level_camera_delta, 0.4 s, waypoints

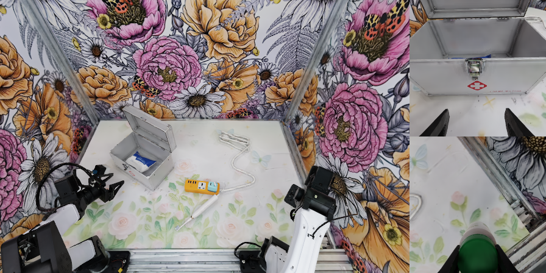R 345 690 295, 28 87 40, 81 0 -59, 40. L -373 766 417, 50 40 77, 83 2 -55, 64. Camera 868, 1 76 65, 100 -1 0

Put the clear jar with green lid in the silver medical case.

R381418537504458498493 L500500500500500500499
